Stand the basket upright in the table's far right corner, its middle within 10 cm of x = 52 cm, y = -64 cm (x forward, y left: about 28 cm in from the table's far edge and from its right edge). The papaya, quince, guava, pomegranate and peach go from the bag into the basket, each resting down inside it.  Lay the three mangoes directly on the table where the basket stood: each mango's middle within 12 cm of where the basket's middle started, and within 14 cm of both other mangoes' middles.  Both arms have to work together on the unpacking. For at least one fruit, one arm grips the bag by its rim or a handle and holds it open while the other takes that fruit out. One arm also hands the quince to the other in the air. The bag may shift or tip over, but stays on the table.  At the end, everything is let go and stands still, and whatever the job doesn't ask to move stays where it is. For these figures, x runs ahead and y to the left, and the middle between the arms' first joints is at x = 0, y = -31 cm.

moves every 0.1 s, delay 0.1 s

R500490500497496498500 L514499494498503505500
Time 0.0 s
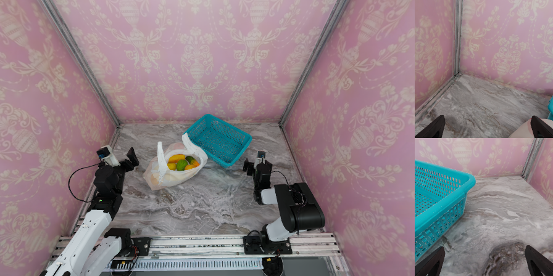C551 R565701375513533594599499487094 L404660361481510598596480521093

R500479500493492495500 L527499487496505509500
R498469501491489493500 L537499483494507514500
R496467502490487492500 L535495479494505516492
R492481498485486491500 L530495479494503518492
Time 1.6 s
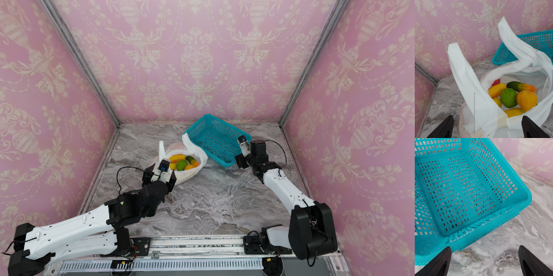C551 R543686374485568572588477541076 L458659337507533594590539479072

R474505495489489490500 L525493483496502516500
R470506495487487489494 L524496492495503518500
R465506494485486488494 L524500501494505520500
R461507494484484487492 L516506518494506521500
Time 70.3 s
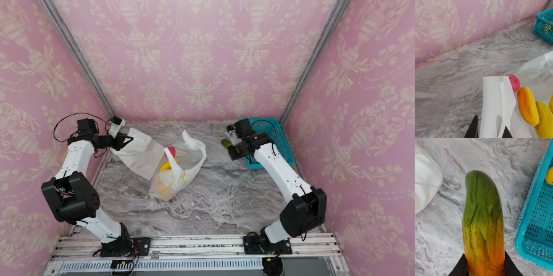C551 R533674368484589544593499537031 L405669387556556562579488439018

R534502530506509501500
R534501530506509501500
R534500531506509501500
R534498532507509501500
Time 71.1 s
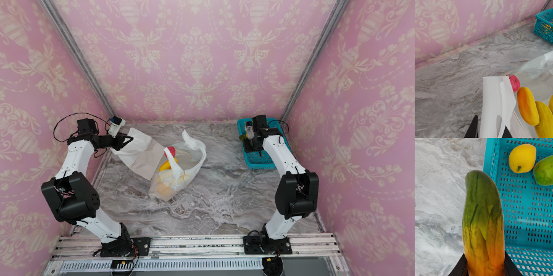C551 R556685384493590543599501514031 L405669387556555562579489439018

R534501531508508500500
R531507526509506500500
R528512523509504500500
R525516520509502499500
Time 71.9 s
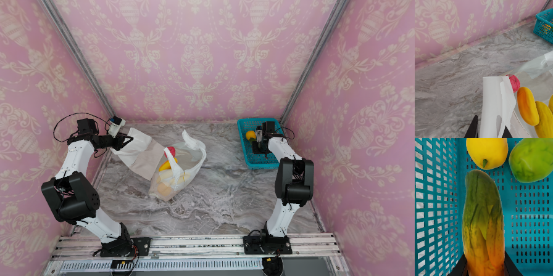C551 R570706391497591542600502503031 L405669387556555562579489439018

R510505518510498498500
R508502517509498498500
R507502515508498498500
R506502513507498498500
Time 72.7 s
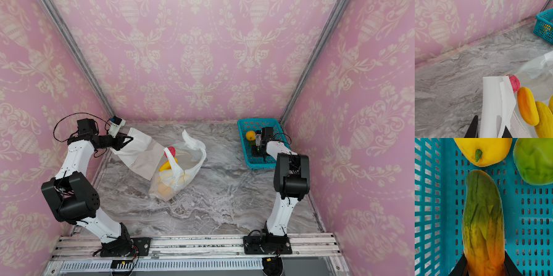C551 R571715395497589545600502504031 L405669387556555562579488439018

R507498509506499498500
R506497507505499498500
R506496505504499498500
R506495504504499498500
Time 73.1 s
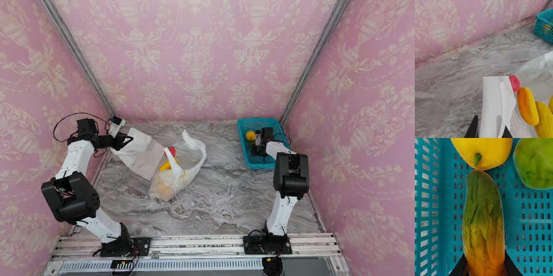C551 R572715396497589546600502504031 L405669387556555562579488439018

R506495503504499498500
R506495503504499498500
R506495503504499498500
R505494503503499498500
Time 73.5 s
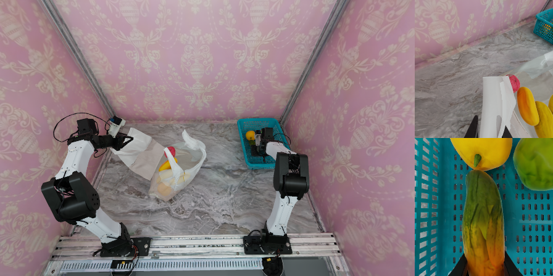C551 R572715396496588548600502505031 L405669387556555562579488439018

R505495502
R504495501
R503495500
R502495500
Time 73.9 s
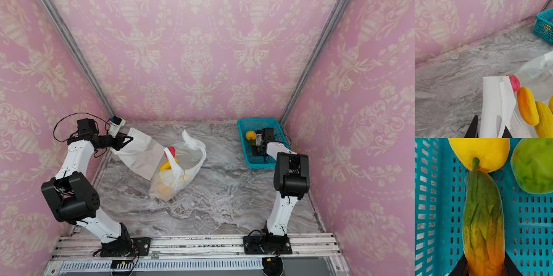C551 R573715397497587549600501506031 L405669387556555562579488439018

R500496500
R500496500
R500496500
R500496500
R500496500
R500497500
R500497500
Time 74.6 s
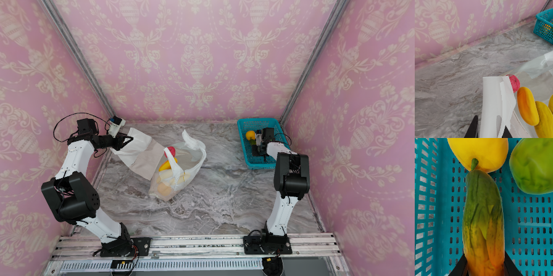C551 R573715397497587549600500506031 L405669387556555562579489439018

R499498500
hold
hold
hold
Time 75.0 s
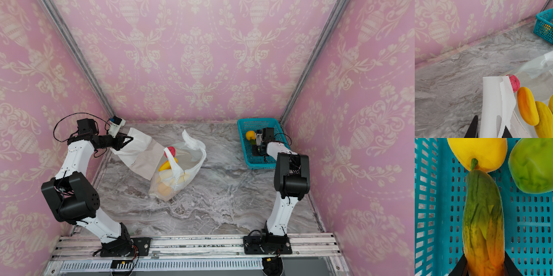C551 R573715397497587549600500506031 L405669387556555562579489439018

R499499501500500501533
R499499501500500501533
R500499501500500501519
hold
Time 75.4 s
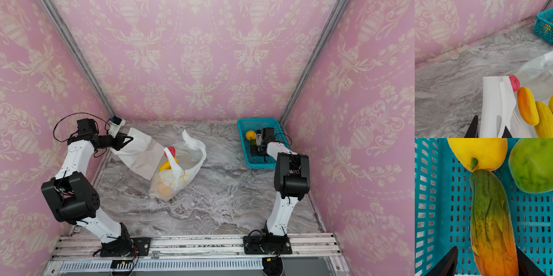C551 R573715397497587549600500506063 L405669387556555562579489439018

hold
hold
R499475496501499500500
R499451490
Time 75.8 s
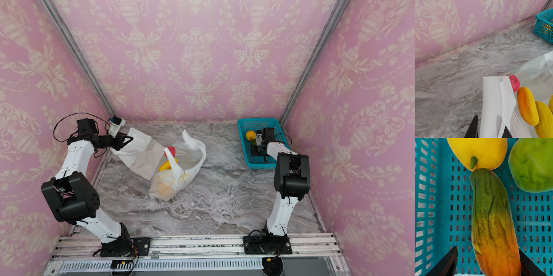C551 R573714396497588548600500505063 L405669387556555562579489439018

R495429485502495500500
R491420483503491500500
R478430477501486500500
R466446470497482500500
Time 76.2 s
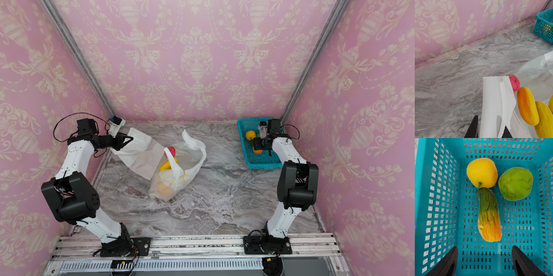C551 R572687394496583555600498510063 L405669387556555562579489439018

R451461466494481500500
R439467467494480500500
R434468468496480500500
R436466469497481500500
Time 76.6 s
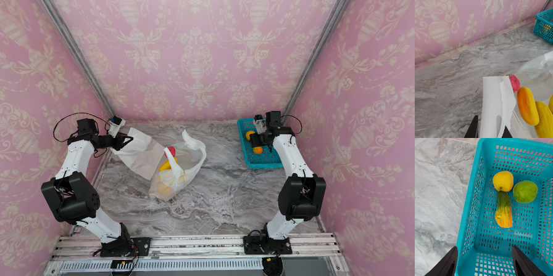C551 R557673385487584553596498527063 L405669387556555562579489439018

R439465470498482499500
R440465471499483499500
R447475473499485498500
R455486475498488498500
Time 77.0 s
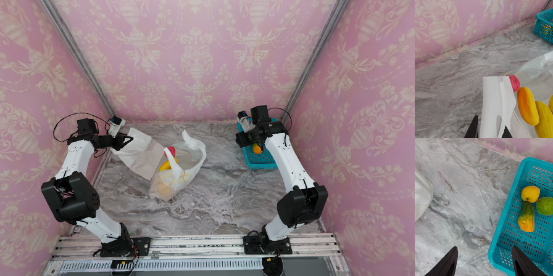C551 R536659377476583551589497546063 L405669387556555562579489439018

R461493478497491498500
R462498481498492498495
R460499482499492498495
R460502483500492499500
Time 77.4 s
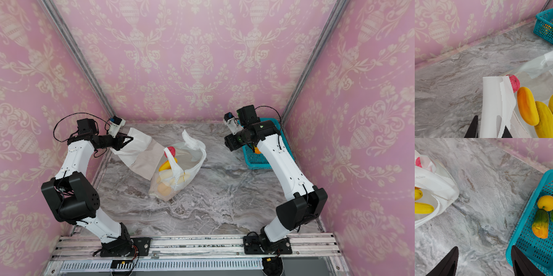C551 R523657370472584547583497556058 L405669387556555562579489439018

R459501484501492499495
R459501485501493499495
R458501486502493499500
R457501488502493499500
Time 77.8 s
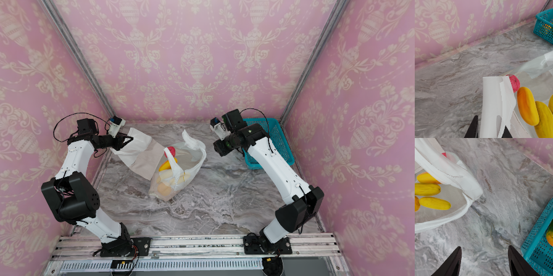C551 R510657362467584543576496565054 L405669387556555562579489439018

R456501490502493500500
R455503493502493500500
R454507494501493499500
R452509494501493498500
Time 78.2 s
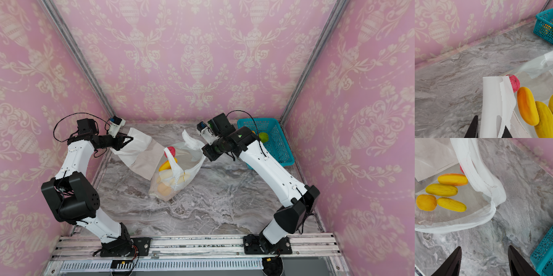C551 R497655357462583542569495572054 L405669387556555562579489439018

R452509494501493498500
R451511496501492499500
R451513499501492499500
R450515501502492499500
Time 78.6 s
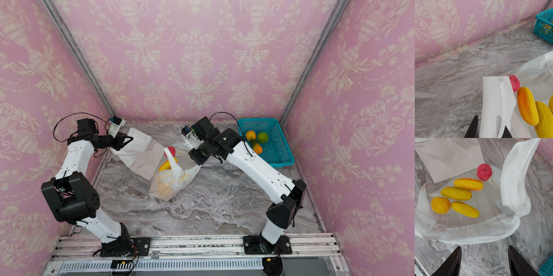C551 R484656353459583538562494579054 L405669387556555562579489439018

R452521509502491499500
R454525515502490499500
R456529521502490499500
R457534522503487497500
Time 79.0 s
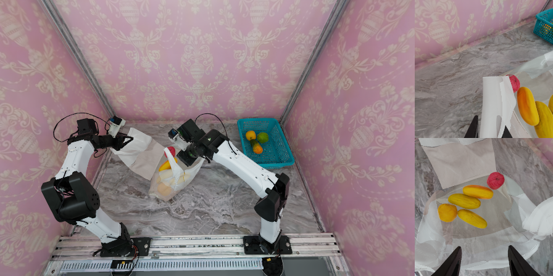C551 R472661356457583536556492583054 L405669387556555562579489439018

R459537520502485497500
R461539519502483496500
R470544512503480493500
R477548506503476490500
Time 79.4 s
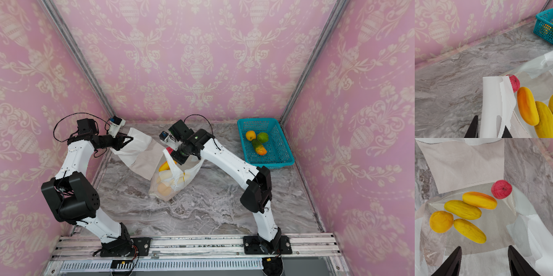C551 R462671362456584532544489589054 L405669387556555562579489439018

R487550497503473488500
R493551493503472487500
R498551489502470488500
R501550487502470489500
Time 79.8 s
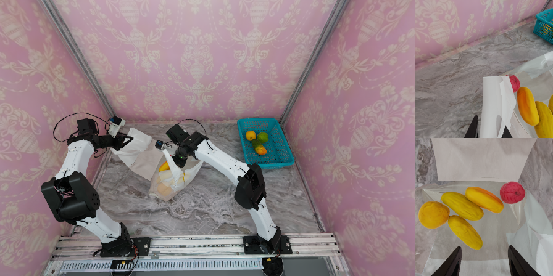C551 R461681360459588525520482596054 L405669387556555562579489439018

R502548487501469490507
R504543488501470492507
R501531491501477495505
R501530491500479495505
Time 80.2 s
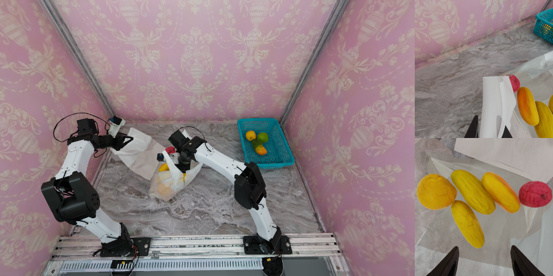C551 R464691357462591516494480598061 L405669387556555562579489439018

R500527491500481496500
R501527490499482496500
R503528490499484496500
R502524492498488497500
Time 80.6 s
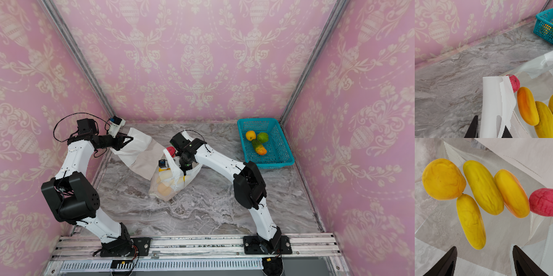C551 R464695355463592512478478595065 L405669387556555562579489439018

R501522493498489497500
R500520493498489497500
R501521492498489497500
R502524491497489496500
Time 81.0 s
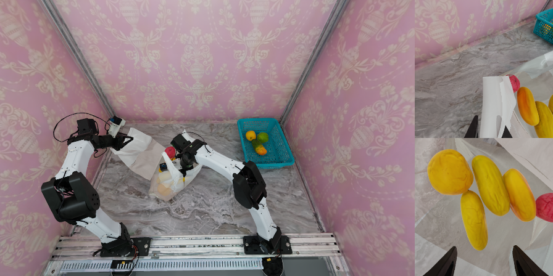C551 R465696355463592511470477593065 L405669387556555562579489439018

R503524491496491496500
R502521493496494497500
R502521493496496497500
R502521493495497497500
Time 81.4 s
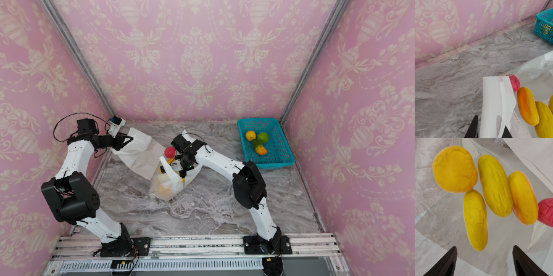C551 R465697354463593510465477591065 L405669387556555562579489439018

R501520493496497498500
R500519494496497498500
R500517495496498498500
R500512497497498498500
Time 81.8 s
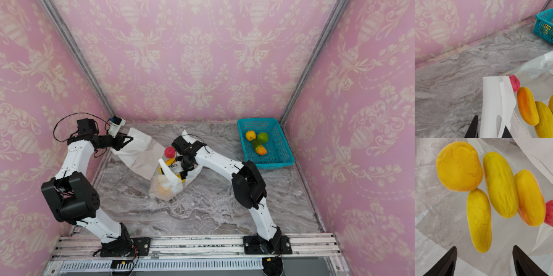C551 R466700353464593507463479591065 L405669387556555562579489439018

R500508498
R500502499
hold
hold
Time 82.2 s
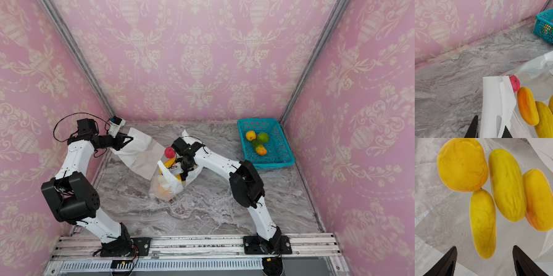C551 R466702352465594505462481590065 L405669387556555562579489439018

hold
hold
hold
R499498501
R499499501
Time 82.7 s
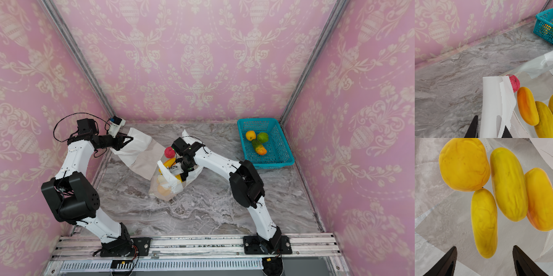C551 R466702352466594505462482591065 L405669387556555562579489439018

hold
hold
hold
R502503500498506501500
R504507498497511501500 L500500500500500500505
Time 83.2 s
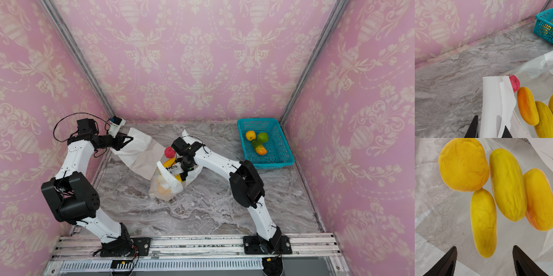C551 R466702352465594505462481591065 L405669387556555562579489439018

R499519499497510501500
R496525500498507501500
R490524503500504502500
R489525502500503501500
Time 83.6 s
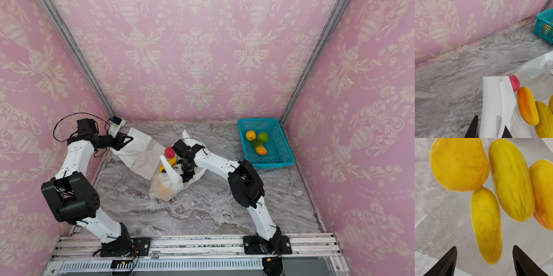C551 R465707353465594505468483593065 L405669387556555562579489439018

R491524501
R494518499
R495514498
R495513497
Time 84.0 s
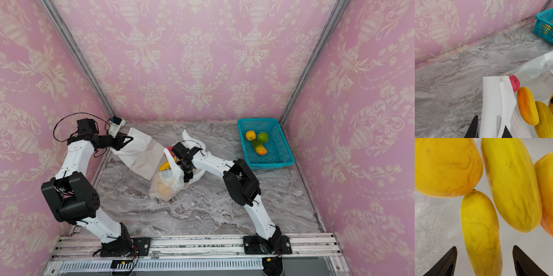C551 R463713354465593505470483594065 L405669387556555562579489439018

R495514496
R496516495
R496516495
R497514495
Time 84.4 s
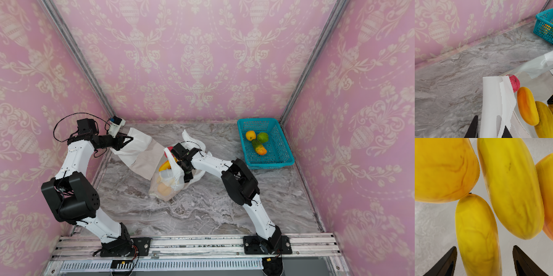C551 R462715355464593506470483594065 L405669387556555562579489439018

R498510495
R499506495
R500505494500501499495
R500505494500501499495
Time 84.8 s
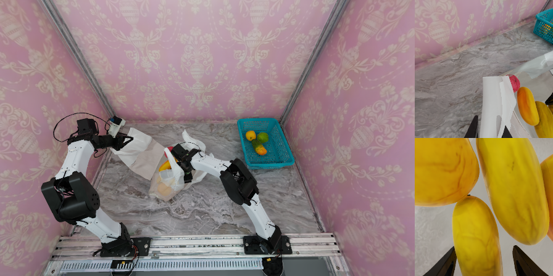C551 R462716355464593506470483594063 L405669387556555562579489439018

R500505494499501499490
R500504495500501499490
R500504495500501499490
R501504495500501499490
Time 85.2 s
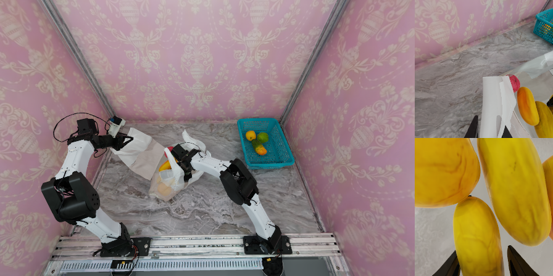C551 R462717354465593505471484594049 L405669387556555562579489439018

R501501498500500499490
R500499500501500500490
R500497502501500500490
R500497502501500500490
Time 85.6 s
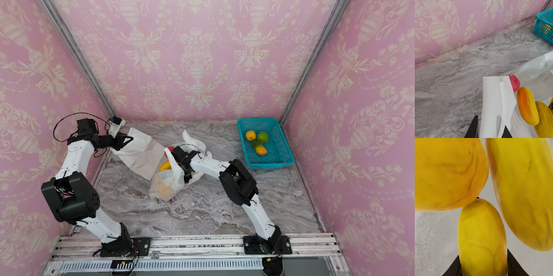C551 R462718353465594505471484594036 L405669387556555562579489439018

R500498501500500500490
R500498501500500500490
R500498501500500500490
R500498501500500500495
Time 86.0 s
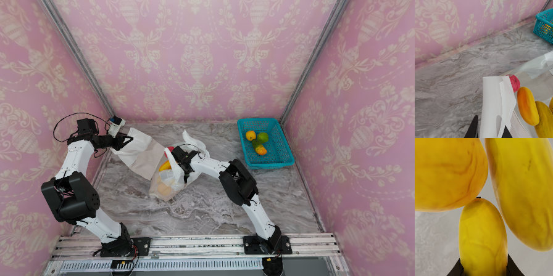C551 R462718353465594505471484594032 L405669387556555562579489439018

R500498501500500500495
R500498501500500500495
R500498501500500500505
R500498501
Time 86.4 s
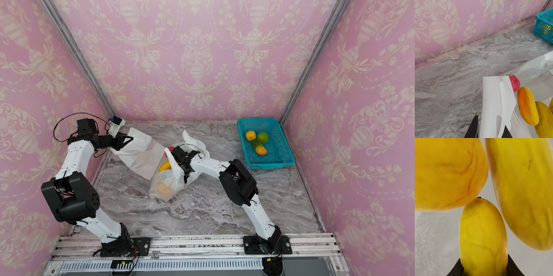C551 R462718353466594505471484594033 L405669387556555562579488439018

hold
hold
hold
R504475500502505503500
R508451500503510505500
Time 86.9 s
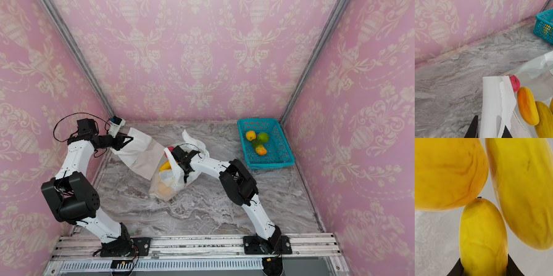C551 R462718353466594505471484594032 L405669387556555562579488439018

R511428501505515508500
R511412503506518509500
R509412507505519509500
R506419511504519508500
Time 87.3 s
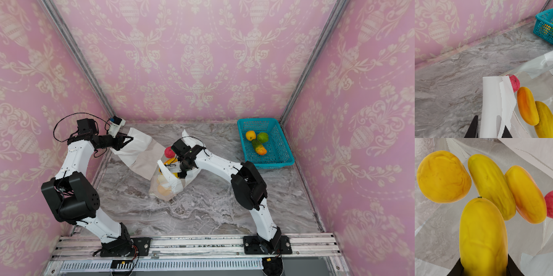C551 R464694355459590516486476596032 L405669387556555562579488439018

R508424510502519507500
R513426506501519506500
R529430493500517503500
R542434482499514501500
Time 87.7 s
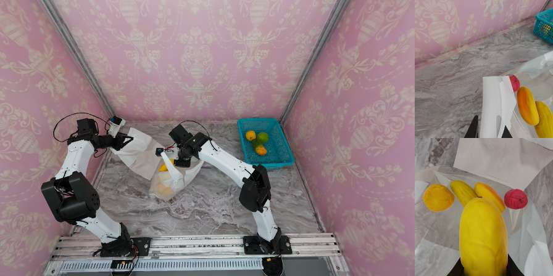C551 R464671358456586527504472596032 L405669387556555562579488439018

R552453476498511499500
R553467478498508499500
R551480483498507498500
R550497488497506497500
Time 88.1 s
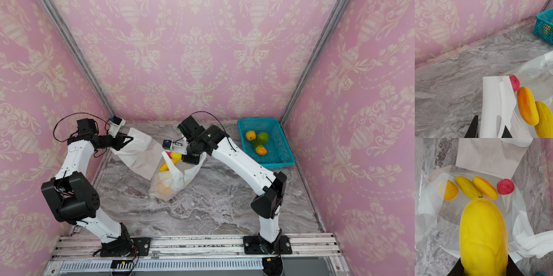C551 R479657351458586529512473596032 L405669387556555562579488439018

R548506491497505498500
R547511493498504498500
R543509499499502500500
R539507505500501501500
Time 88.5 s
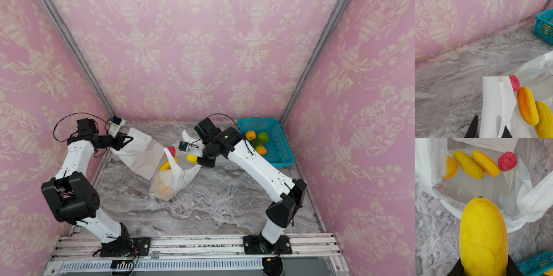C551 R495661349465590528518477596032 L405669387556555562579488439018

R536509509
R530513518501500502500
R523514525
R517514532502499502500
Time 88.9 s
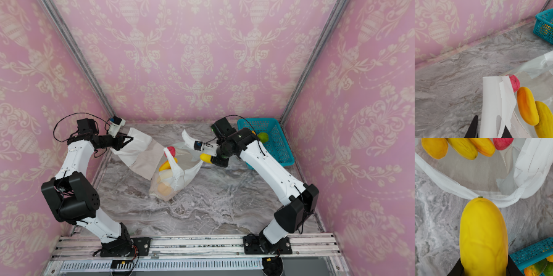C551 R508665354468590528523479595032 L405669387556555562579488439018

R514517536
R512523538499498501500
R511523538499498501500
R511519539500498501500
